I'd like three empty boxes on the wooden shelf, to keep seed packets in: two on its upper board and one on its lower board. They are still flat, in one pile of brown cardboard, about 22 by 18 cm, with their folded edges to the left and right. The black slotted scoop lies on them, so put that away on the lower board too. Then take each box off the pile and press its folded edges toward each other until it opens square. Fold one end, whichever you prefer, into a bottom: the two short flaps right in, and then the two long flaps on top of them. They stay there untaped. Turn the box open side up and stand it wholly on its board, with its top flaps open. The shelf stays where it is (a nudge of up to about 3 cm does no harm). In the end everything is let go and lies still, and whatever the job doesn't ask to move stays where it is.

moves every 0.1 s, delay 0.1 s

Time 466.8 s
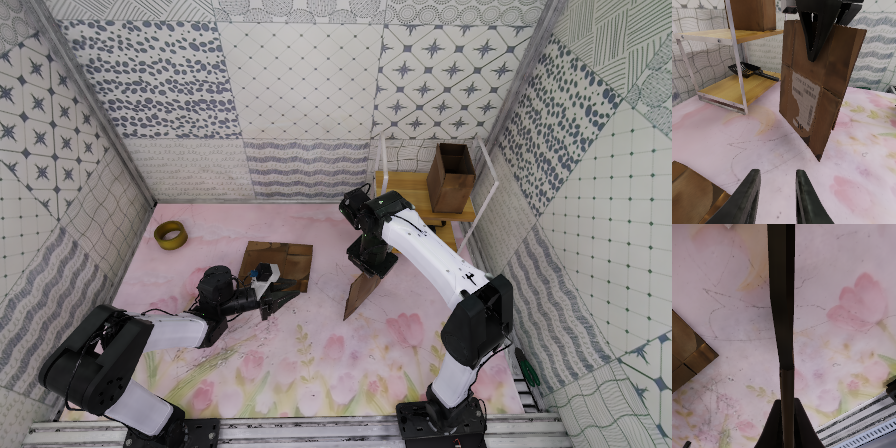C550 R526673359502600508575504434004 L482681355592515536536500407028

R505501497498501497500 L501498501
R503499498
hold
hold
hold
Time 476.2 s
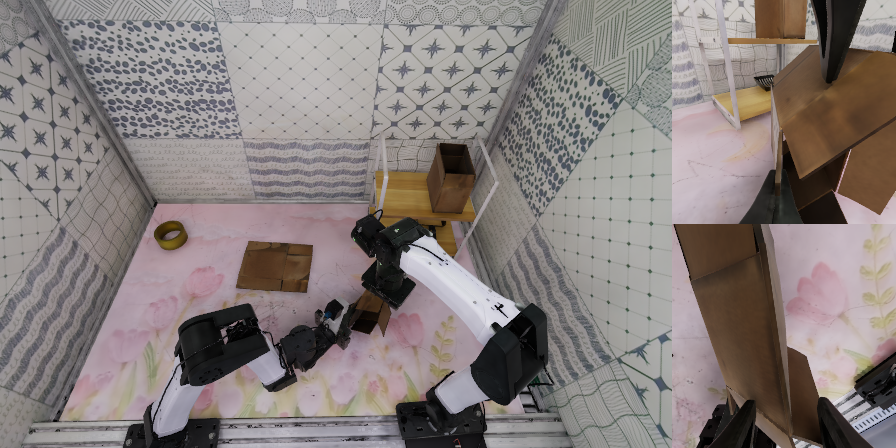C550 R535676344507600506575499434048 L520692349569501572572501431002

R495507531505500499540
R493510545508500498531
R490515547509500498516
R486517543509499499500
R487520531508499500500
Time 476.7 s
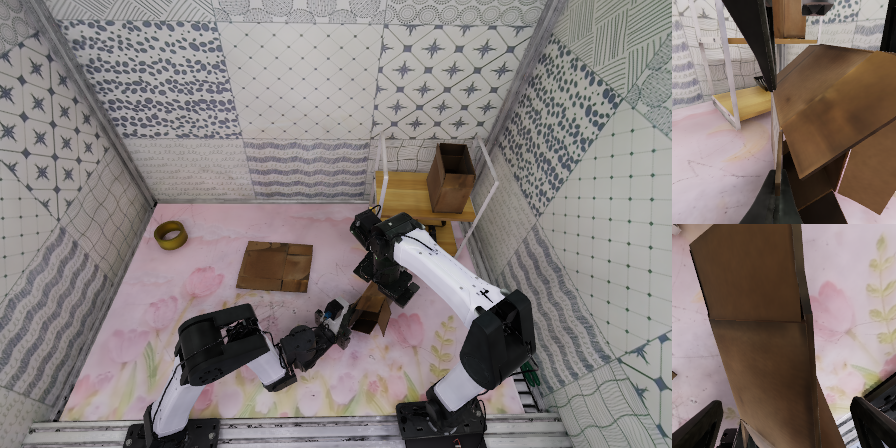C550 R536679351511599508575497433091 L520692349569501572572501431002

R488522523506499501500
R493525514505499501500
R495528510503499501500
R498529506503499501500
R500527505504499502500
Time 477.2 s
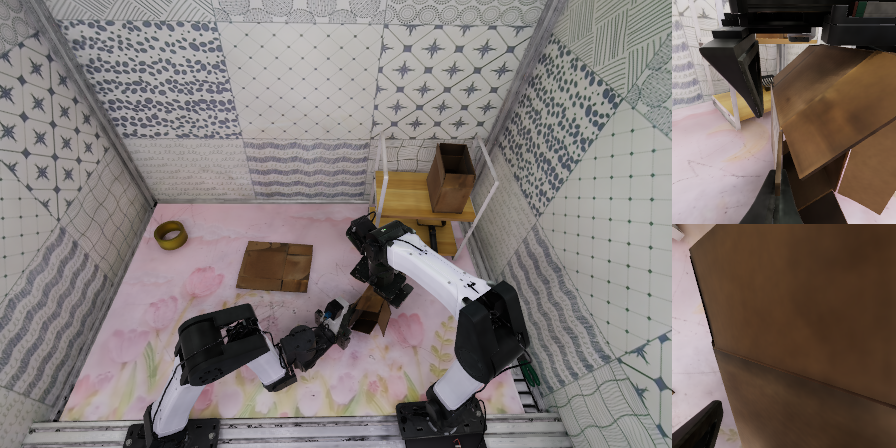C550 R536689355513599511575498434091 L520692349569501572572501431002

R500527506505499503500
R498525508506500504500
R496523510506500504500
R495523509505500503500
R496520507503500502500
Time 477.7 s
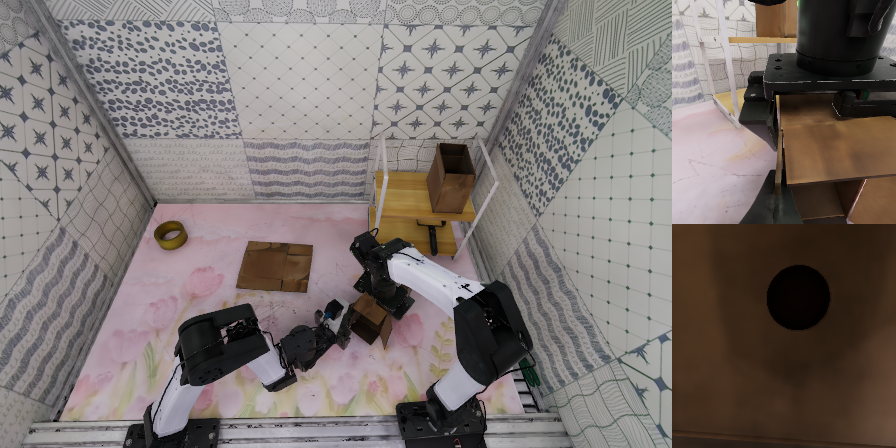C550 R538700353513599511575497434091 L520692349569501572572501431002

R497516505
R498514504
R498514503
R498514503
R498514503
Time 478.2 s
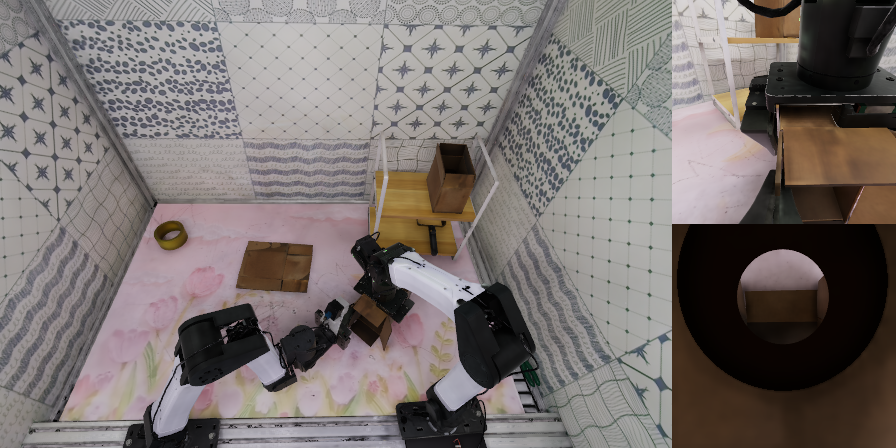C550 R538701353512598513575500434091 L520692349569501572572501431002

R498514503
R498514503
R498514503
R498514503
R498514503
R498514503
R498514503
R498514503
R498514503
R498511503499499500500
R497507502
R497501497494499503500
R496494493489498505500
R494486491483497511500
R490480492479496516500
R488480496478497520500
R488483497477497521500
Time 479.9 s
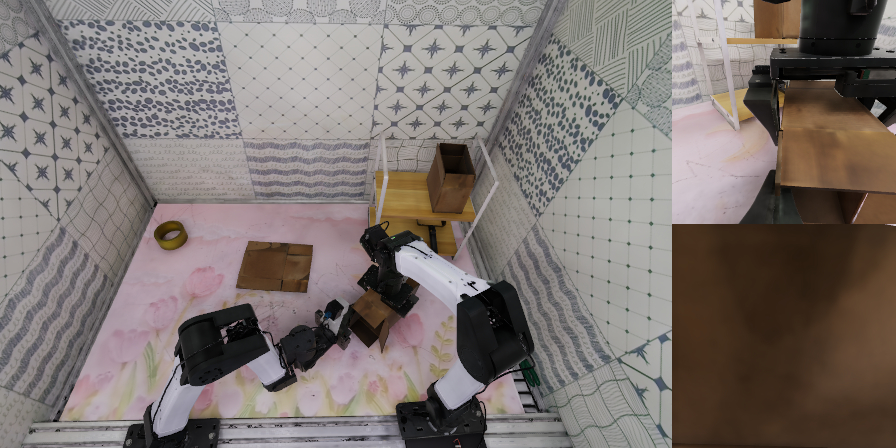C550 R539696353503600501575498434091 L520692349570501572572500430002

R489490499481498518500
R490495502486499514500
R490498501491499509500 L500501500501500500517
R490499501495499507500 L500501500500500500517
R490500501497499505500 L500501500500500500511
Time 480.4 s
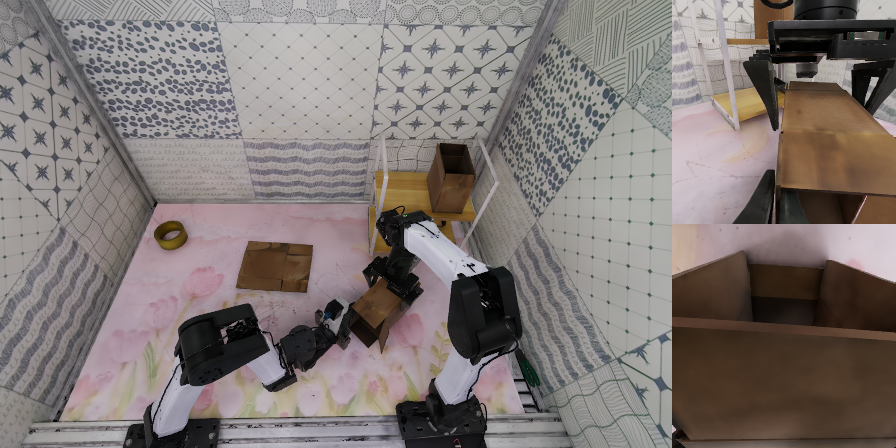C550 R539693353489598484575497434091 L520692349570500572572500430012

R491501502498499504500 L500503500
R492501504499499504500 L500503500
R492501504499500504500 L500503500
R493501504499500503494 L500503500
R495501503500500502494 L500503500
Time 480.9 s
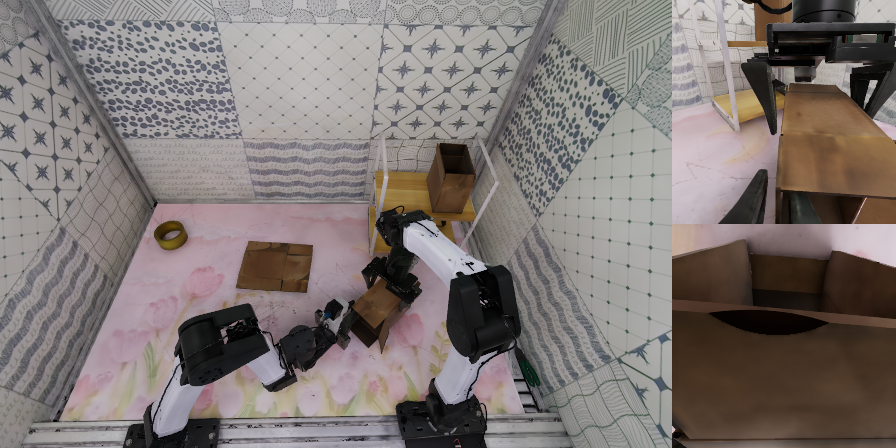C550 R538693353487597482575498434090 L520691349570500572572500430018

R497500503500500501488 L500503500
R498500502501500501488 L500503500
R499500502501500501488 L500503500
R499500501501500500494 L500503499
R499500501501500500494 L500503500
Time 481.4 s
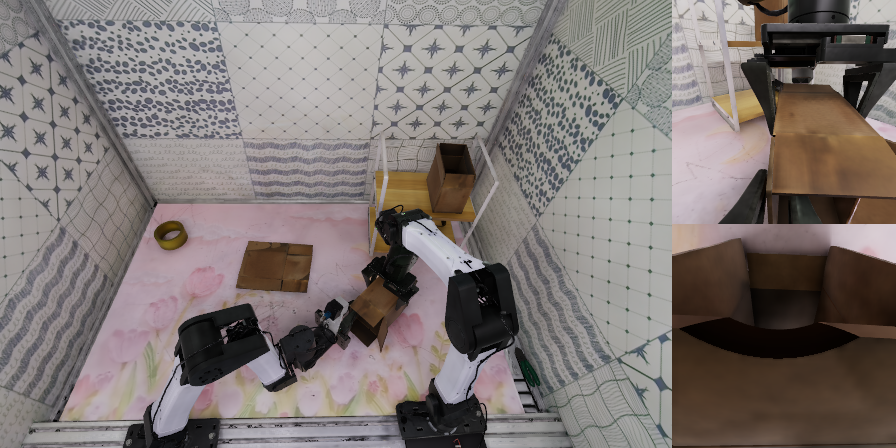C550 R537693354485597481575499434083 L520691349570500572572500430018

R499500501501500500494 L500503500
R500500501501500500504 L500503500
L500503499
L500503500
L500503500
L500503500
L500502499
L500502499
L500502500
L500502500
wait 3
L491500502500496500500
L483499504501492500500
R501494497499499500500 L472501492499492501500
R503488494497499499500 L464501478497494501500
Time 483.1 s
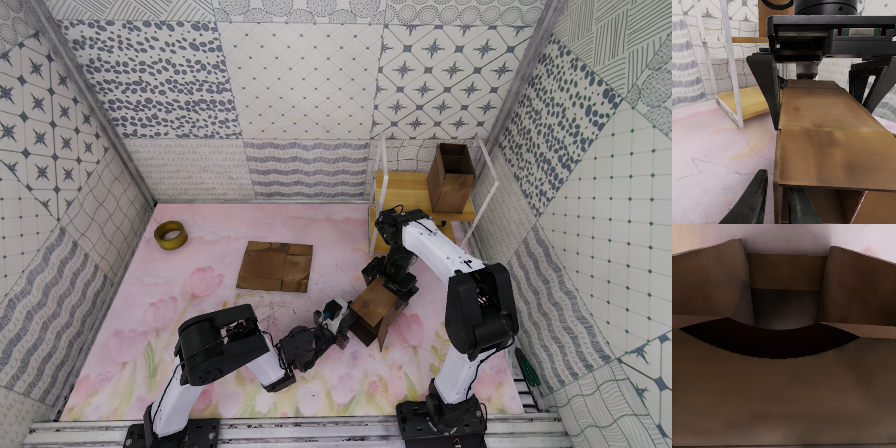C550 R537693354485597481575499434083 L518693349567502574574501433018

R504473492496497499500 L476505471493495504494
R505459489495496499500 L492504470491496504494
R505453491496495499500 L516512474492498502491
R505454490496496499500 L526528476492499504493
R505466490495497499500 L526532486494499504495
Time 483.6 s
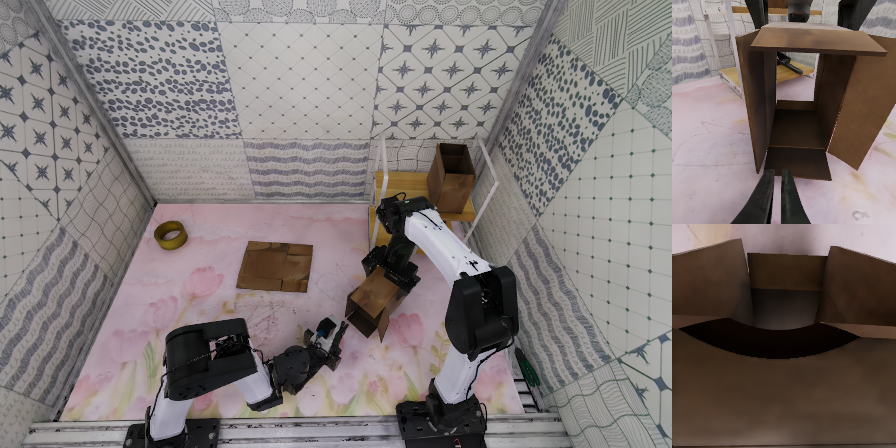C550 R536682356484598484577502437083 L514699337565513574575501434005

R505477490495498499500 L520534494495499504500
R506489488493498498500 L514524507497498503500
R505495489493499498500 L516513515
R505497490494499498500 L516503520500499499500
R504498492494499498500 L514500522501498499500
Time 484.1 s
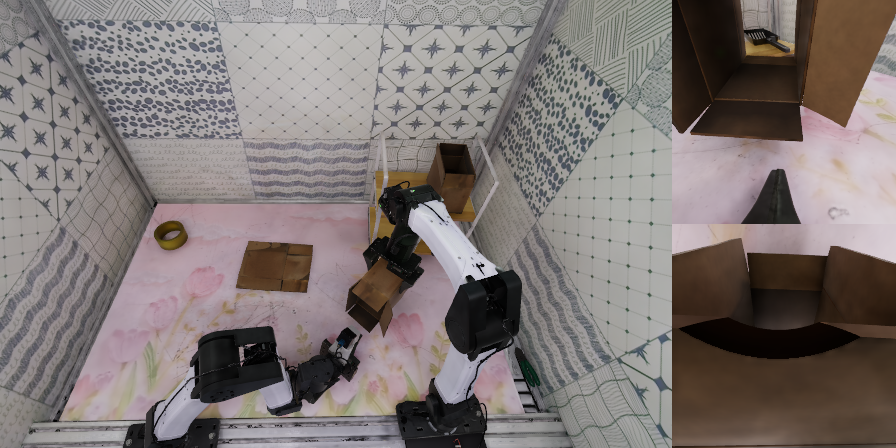C550 R537675356484598485578503438083 L524708336565519573575501433000

R504498492495499498500 L508494515502499500500
R504498492495500498500 L505488507
R503499494495500499500 L502480503502501501500
R503500495496500499500 L503470503
R502500496497500499500 L506462507503501497500
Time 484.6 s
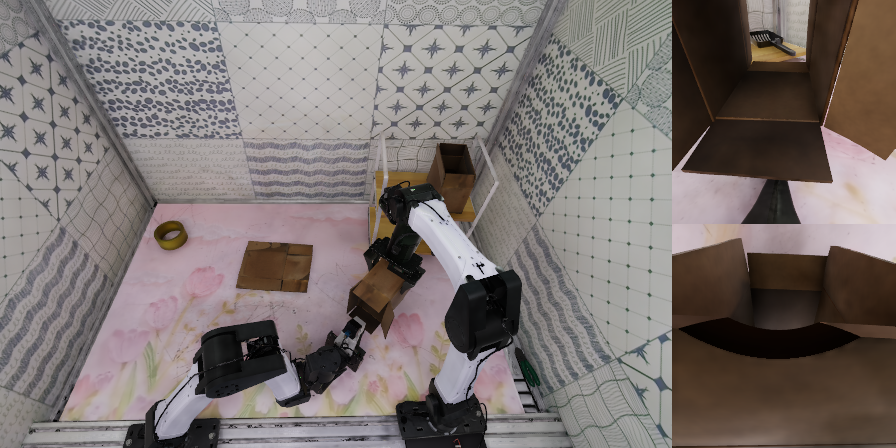C550 R537674355485597483579502438083 L526708341563520575576502435000

R502500494497500499500 L509461509502501497500
R501499494 L512467514502501497500
R501499494 L513470516502501497500
R501499494 L510475513503500497500
R501500494497500499500 L507478508503500497500
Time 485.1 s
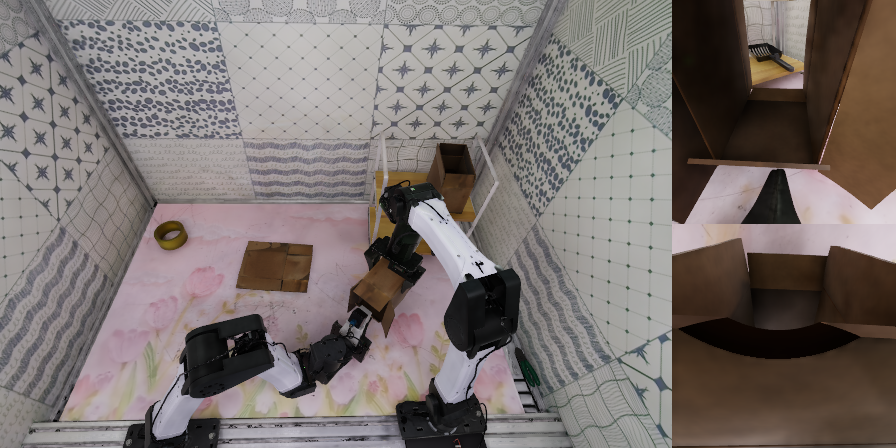C550 R538674356485597483579501438083 L530700344564518575576502435000

R501500493497500499500 L492469494501499500500
R501500493497500499500 L479459482500498502500
R502500494 L468439470500499502500
R502500494 L466428462501500501500
R502500494 L477422472503500498500
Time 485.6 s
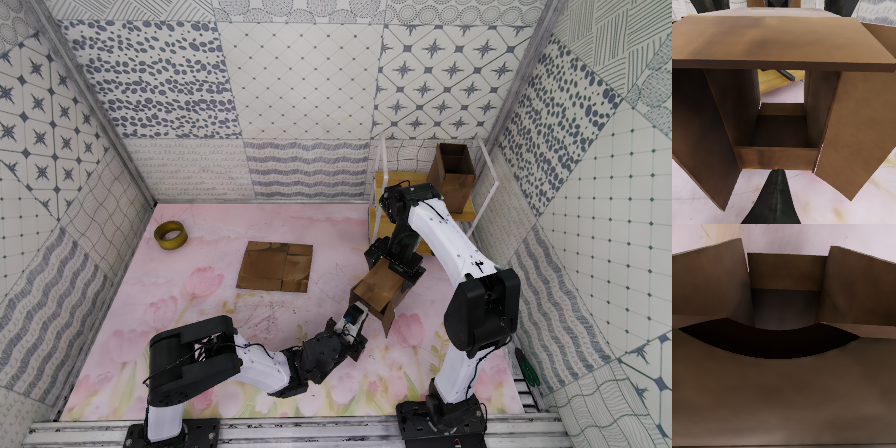C550 R538675356485597483579501438083 L525686339564518575575503434000

R502500494 L486422486503499496500
R502500494 L505450510503499498500
R502500494 L520471526503499500500
R502500494 L521498525503500499500
R502500494 L516519520503500498500
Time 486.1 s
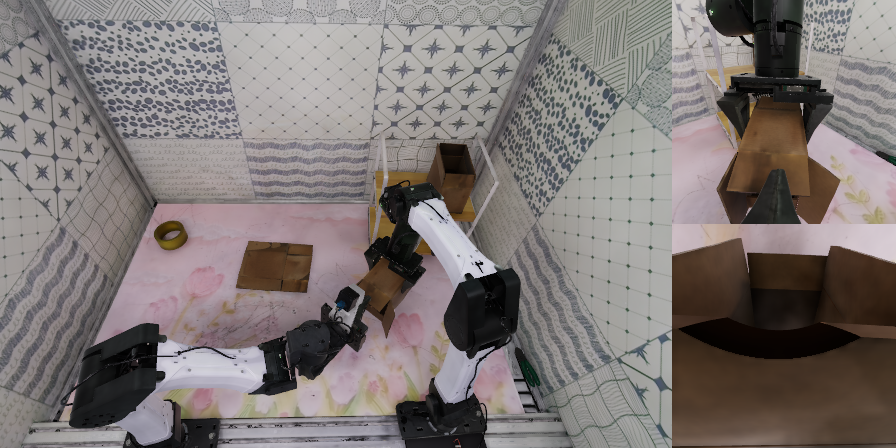C550 R538675356485597483579501438083 L525660338565509576576498435000

R502500494 L511530510502502500500
R502499494 L510527508502502500500
R501499494 L508518509
R501500494 L507512510
R501499494 L506503508
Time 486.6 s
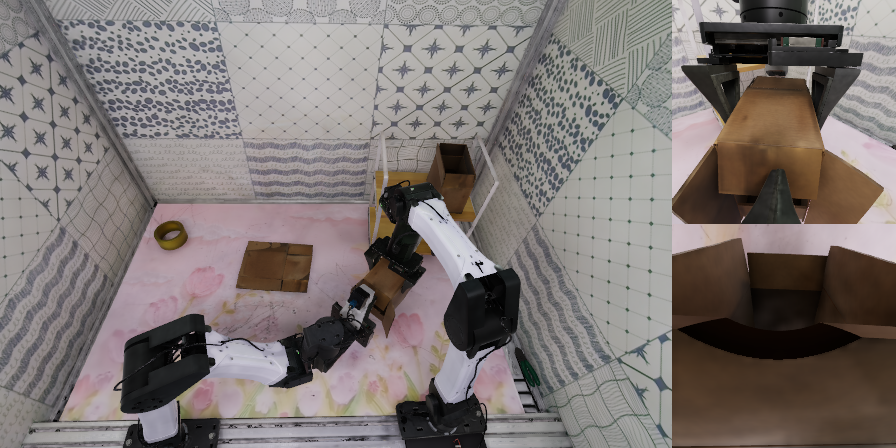C550 R538675356486598483579501438083 L529673344564511576576501435000

R502499494 L505494506502501497500
R502499494 L483495487501501497500
R501499494 L462503469
R501499494 L449505475499502499500
R502500494 L451493489499502497500
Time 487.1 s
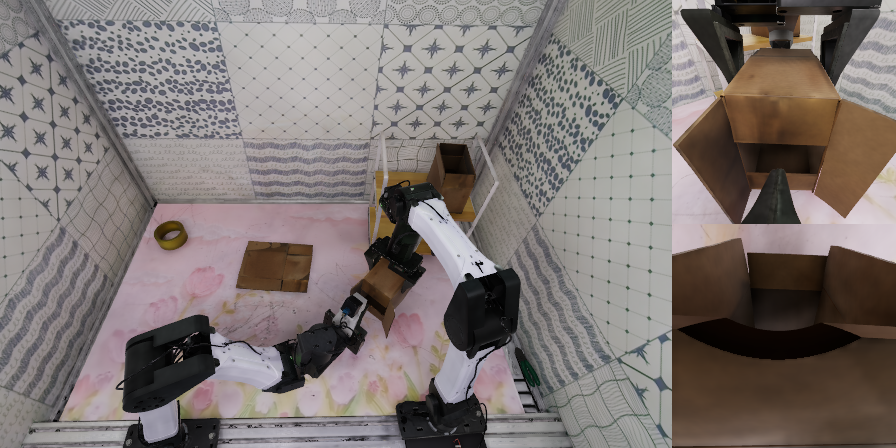C550 R538675356486597483579501438083 L525680342564515575575503434000

R502500494 L466478509501500494500
R502500494 L474480518501498494500
R502499494 L487487511501500496500
R502499494 L495493502501501497500
R502499494 L498493497501502497500
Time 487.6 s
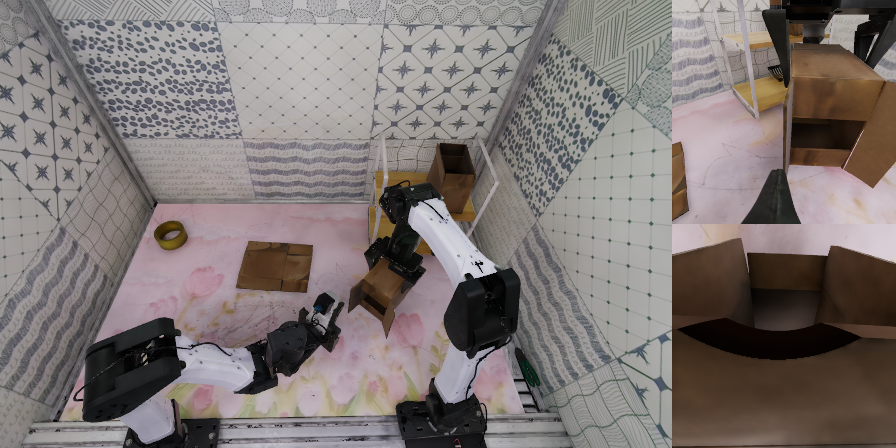C550 R538675356485597483579501438083 L510679343563517576577503436000

R502499494 L498491497501502497500
R502499494 L498491498501501497500
R502499494 L498490498501501497500
R502499494 L498491499501501497500
R502499495 L499493499501500497500
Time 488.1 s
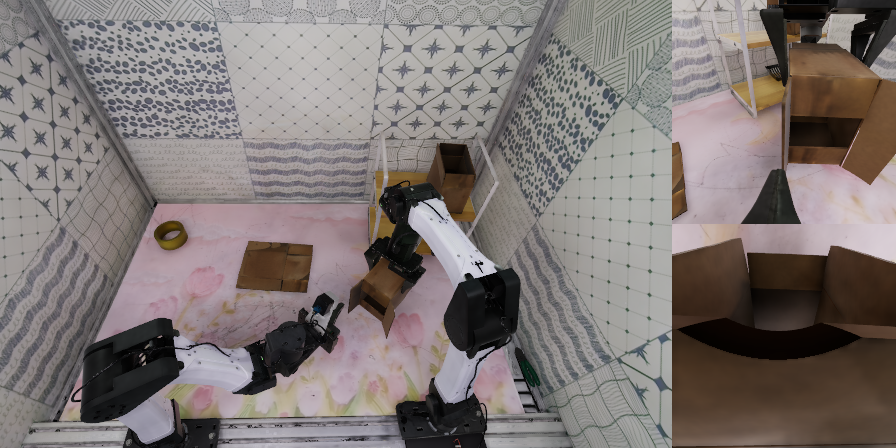C550 R538675356485597483579501438083 L510679342564516575576502435000

R502499495 L499496500
R502499495 L500498501
R502499495
R502499495
R501499494
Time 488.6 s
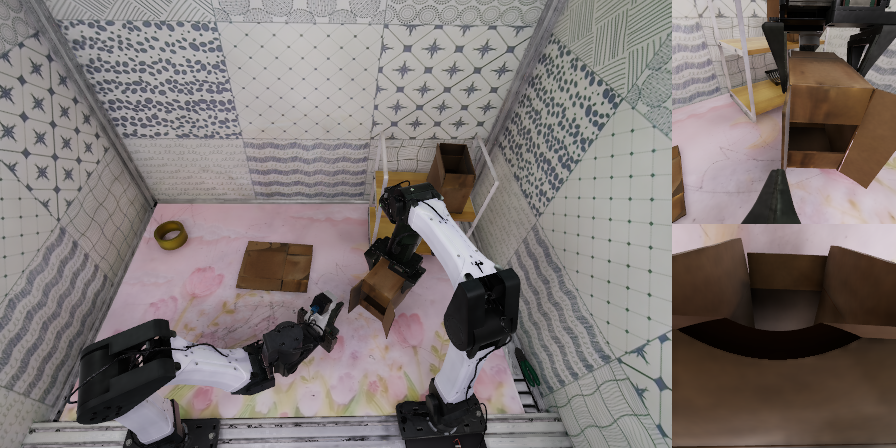C550 R538675356485597483579501438083 L510677342565514575576501435000

R501499494 L509497497500499500500
R502499495 L519493494501498500500
R502499495 L531488492502499499500
R502499495 L541488490502500499500
R501499494 L541498504502500500500
R502499495 L539506518501500502500
R502499495 L532510527501499503500
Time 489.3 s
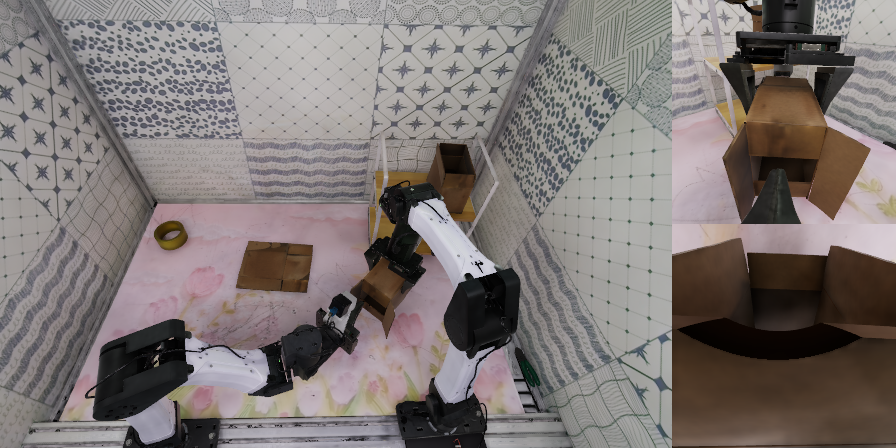C550 R538675356485597483579501438083 L523671340567508574574498433000

R502499495 L526508529500499503500
R501499494 L517507520500499504500
R501499494 L513508510500500504500
R501499494 L488515484499501505500
R501499494 L466521464498501505500
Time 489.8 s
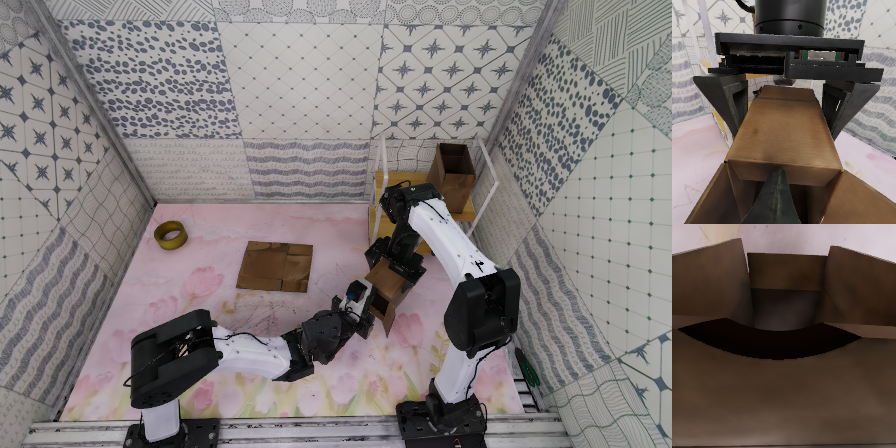C550 R538675356486598483579501438083 L529671347565507576576498435000

R501499494 L453522471497502506500
R501499494 L455508486497503503500
R502499495 L467494510499500499500
R502499495 L473498521500498499500
R502499495 L487503513
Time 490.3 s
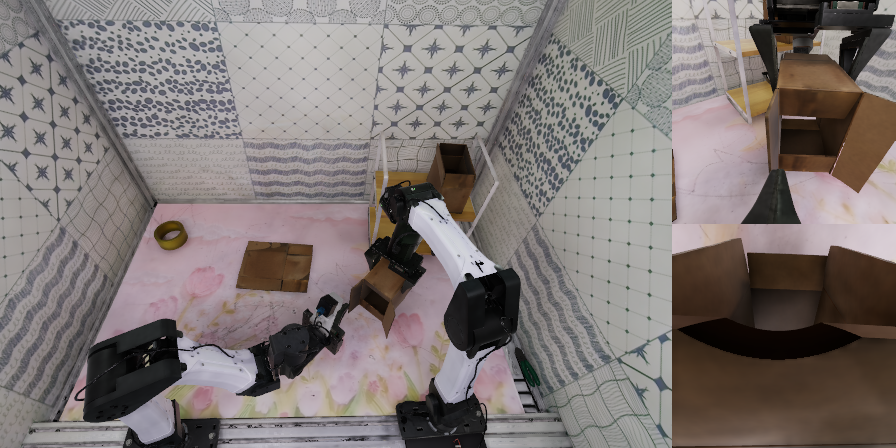C550 R538675356485597483579501438083 L512677342564513575576501435000

R502499495 L496506503
R502499495 L502503498
R502499495 L503502498
R502499495 L502502498
R502499495 L502502498
